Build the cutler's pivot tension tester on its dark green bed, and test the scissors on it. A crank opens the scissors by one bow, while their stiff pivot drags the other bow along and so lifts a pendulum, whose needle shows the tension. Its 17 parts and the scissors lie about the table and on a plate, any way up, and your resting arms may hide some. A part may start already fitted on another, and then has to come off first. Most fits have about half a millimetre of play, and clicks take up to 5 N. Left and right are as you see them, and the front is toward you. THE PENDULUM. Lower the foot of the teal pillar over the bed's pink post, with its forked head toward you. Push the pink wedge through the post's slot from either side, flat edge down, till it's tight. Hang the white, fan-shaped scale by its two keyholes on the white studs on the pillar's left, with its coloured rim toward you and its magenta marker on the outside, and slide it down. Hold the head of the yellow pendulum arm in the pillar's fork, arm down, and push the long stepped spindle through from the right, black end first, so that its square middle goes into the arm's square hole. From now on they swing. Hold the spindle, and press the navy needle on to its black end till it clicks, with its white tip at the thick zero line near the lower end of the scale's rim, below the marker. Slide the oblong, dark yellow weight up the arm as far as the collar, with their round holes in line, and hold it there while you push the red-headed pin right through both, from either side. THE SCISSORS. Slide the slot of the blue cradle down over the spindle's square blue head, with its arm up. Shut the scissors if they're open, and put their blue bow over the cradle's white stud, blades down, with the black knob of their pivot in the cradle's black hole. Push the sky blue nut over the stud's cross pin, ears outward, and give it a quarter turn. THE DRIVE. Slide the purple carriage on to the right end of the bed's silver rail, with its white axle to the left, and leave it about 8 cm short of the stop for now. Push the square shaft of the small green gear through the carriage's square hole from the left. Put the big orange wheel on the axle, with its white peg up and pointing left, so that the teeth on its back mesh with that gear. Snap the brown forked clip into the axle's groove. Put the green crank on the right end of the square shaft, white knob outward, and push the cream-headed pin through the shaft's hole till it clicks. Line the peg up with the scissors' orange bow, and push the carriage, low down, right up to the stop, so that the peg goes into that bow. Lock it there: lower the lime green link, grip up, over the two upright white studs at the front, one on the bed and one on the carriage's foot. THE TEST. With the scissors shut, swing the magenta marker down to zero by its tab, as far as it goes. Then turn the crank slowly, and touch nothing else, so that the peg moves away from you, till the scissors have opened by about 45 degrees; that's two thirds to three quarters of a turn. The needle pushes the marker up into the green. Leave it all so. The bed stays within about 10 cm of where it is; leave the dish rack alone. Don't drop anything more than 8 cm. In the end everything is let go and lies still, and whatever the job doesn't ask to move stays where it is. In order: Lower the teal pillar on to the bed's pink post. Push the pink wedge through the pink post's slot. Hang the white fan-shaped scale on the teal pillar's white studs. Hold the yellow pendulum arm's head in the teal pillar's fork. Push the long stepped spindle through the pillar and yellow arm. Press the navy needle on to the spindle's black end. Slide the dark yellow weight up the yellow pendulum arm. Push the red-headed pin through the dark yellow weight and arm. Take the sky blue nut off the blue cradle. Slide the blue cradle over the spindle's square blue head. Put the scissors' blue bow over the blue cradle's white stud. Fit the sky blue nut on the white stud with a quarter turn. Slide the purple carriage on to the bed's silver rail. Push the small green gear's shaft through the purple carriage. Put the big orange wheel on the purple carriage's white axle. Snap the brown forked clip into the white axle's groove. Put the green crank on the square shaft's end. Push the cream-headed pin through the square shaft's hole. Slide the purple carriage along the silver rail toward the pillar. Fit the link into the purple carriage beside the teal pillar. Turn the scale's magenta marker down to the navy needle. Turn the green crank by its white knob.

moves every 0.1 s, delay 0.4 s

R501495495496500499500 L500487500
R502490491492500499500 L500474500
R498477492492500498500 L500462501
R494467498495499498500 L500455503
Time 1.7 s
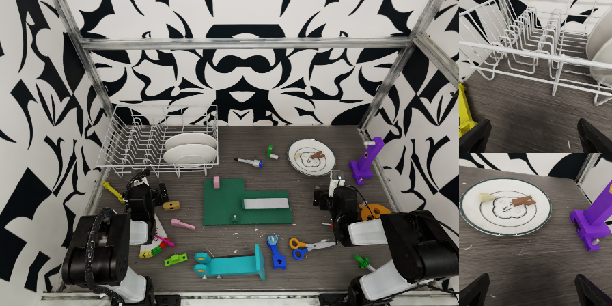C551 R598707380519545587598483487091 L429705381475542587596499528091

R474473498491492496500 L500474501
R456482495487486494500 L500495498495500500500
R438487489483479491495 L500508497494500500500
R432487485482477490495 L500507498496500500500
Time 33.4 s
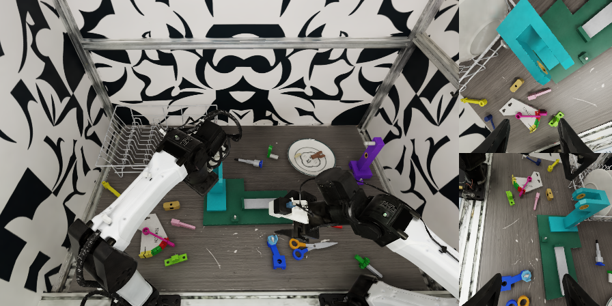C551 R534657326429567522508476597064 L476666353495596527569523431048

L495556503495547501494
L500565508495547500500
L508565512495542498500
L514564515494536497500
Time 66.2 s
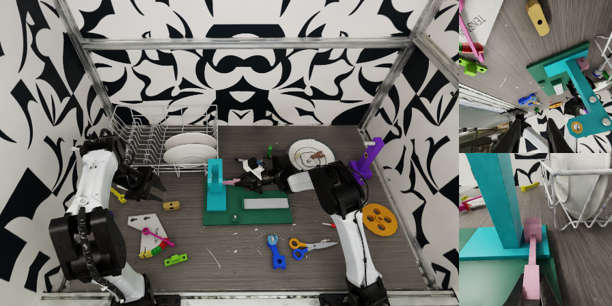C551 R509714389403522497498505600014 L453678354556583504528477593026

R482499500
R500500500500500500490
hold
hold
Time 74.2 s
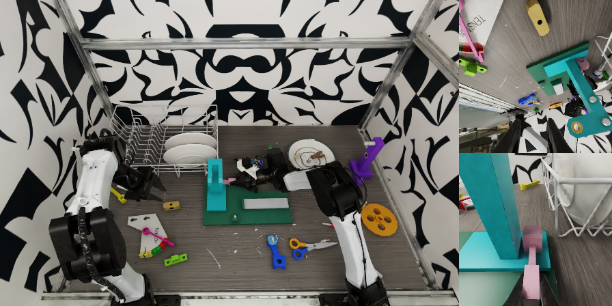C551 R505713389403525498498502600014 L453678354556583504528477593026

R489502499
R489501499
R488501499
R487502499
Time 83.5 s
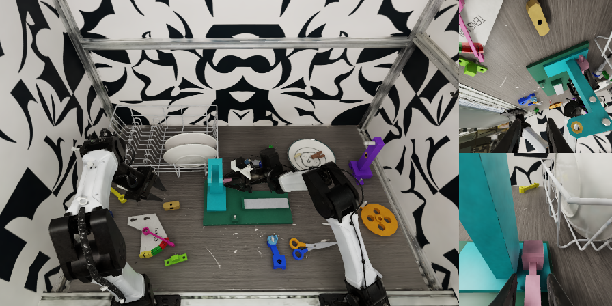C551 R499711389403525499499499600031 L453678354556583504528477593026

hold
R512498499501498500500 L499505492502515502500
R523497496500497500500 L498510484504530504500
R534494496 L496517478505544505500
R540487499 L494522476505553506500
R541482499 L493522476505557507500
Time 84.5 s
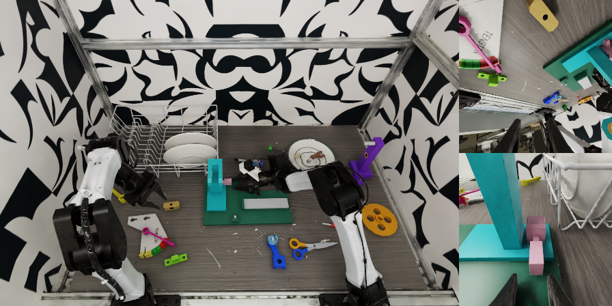C551 R509715389404527498498502600031 L452683349551585487561475575026

R513472499504498503500 L485522479503558507500
R502477496503497503500 L484524480502558507505
R499480495503497503500 L483523483504558508505
R498479496503497503500 L482521486506558507500
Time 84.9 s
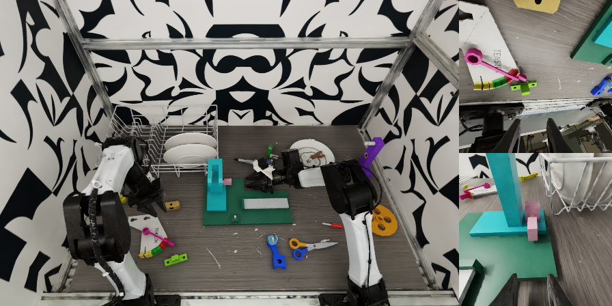C551 R522713390404528500501503600031 L451689344533590470592476530026

R498479497503497503500 L482518487507558507500
R498480498503498502500 L482515489508558507500
R499485499503498502500 L483515489508557507500
R499493500 L484515489507554507500
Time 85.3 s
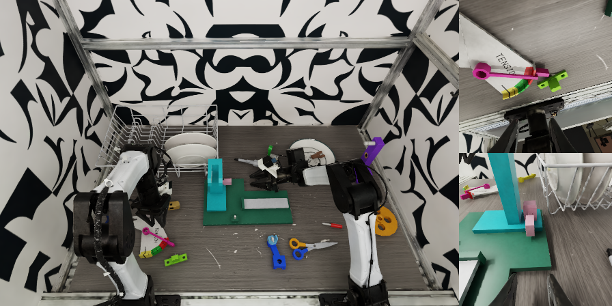C551 R524712390404528500501503600031 L448696337508591459595481476030

L485514489506551506500
R500502501 L488511489505541505500
R500502501 L491509488504533504500
R500502502 L494505495503521504500
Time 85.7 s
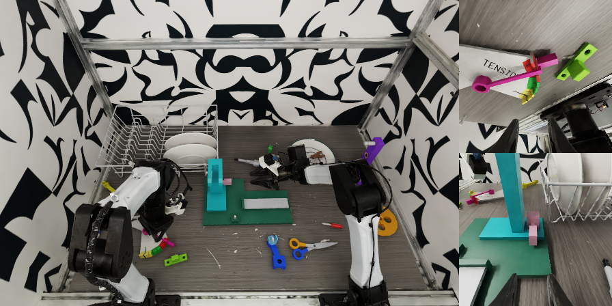C551 R524706390403526499499500600031 L445703328480593469564488424030

R500502502 L496502500502513503500
R500502502 L497501505502507503500
R500502502 L497501504501505502500
R500502501 L497500502501504502500
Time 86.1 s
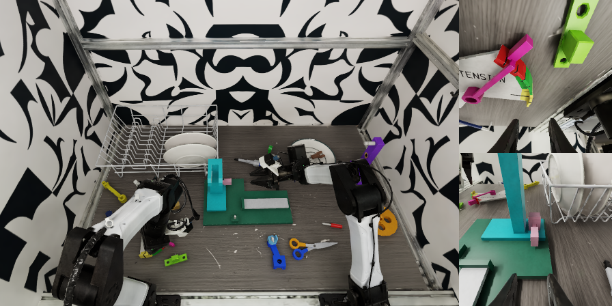C551 R524707389403526498498500600031 L443706322469593481535492407030

R500503501 L497500501500503502500
R500503500 L498500501
R500503500
R500503500
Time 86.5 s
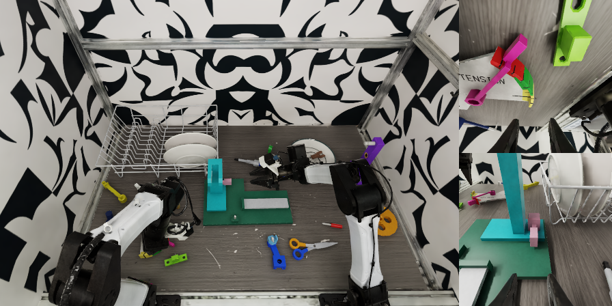C551 R524706390403525498498500600031 L442706323468593483531493405030

R500503500
R500503500
R500503500
R500503500
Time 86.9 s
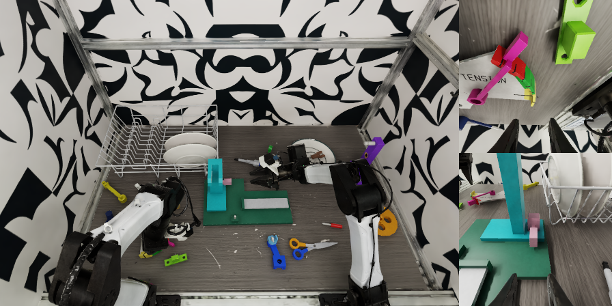C551 R524706390403525498498499600031 L442706324466593484529494405030

R500503500
R500503500
hold
hold
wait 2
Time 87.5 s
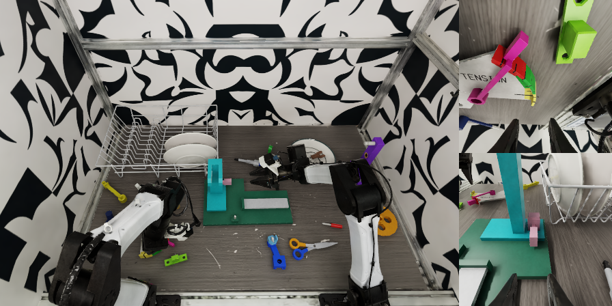C551 R524707390403526498498500600031 L442706324466593484529494404030

L499504500501500500500
L498508500502501499500
L498508500
L499504502
L499504505503501499500
L497508504503500499500
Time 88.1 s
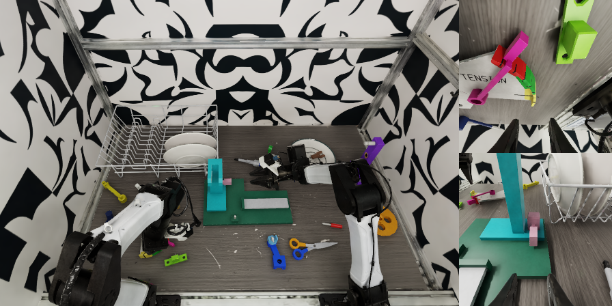C551 R524707390403525498498500600031 L442707323466593484529494404030

L495512502
L494513501
L494513502
L494513503
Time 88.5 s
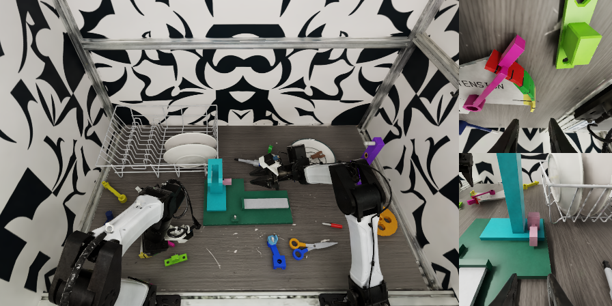C551 R524707390403525498498500600031 L442709323466593485527494404030

L493513500
L493513497500500501500
L494509498
L496504501
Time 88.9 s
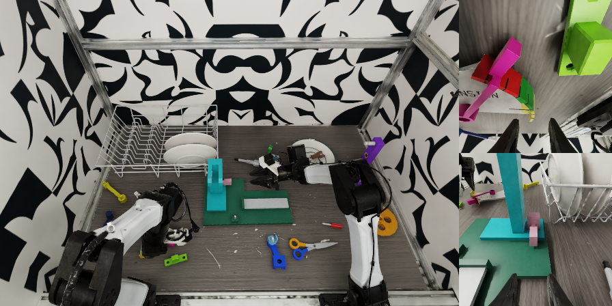C551 R524707390403525498498500600031 L440713322467593485528495404030

L497501503
L498500502
L498500502
L497500501
